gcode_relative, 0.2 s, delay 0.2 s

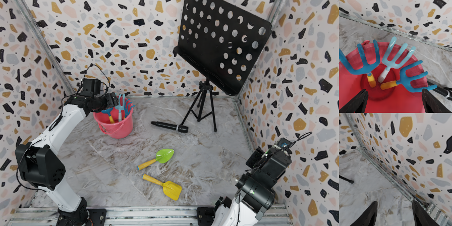R 142 -442 300, 63 -62 -48, -70 -71 0, 50. L 476 221 241, 70 -12 -70, 15 -94 31, 76. Camera -134 -67 881, 64 -2 -76, -1 -100 1

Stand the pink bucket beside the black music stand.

T2 G91 G1 X-12.8 Y2.3 Z-1.3 A-4.8 B3.2 C5.6 S75.7
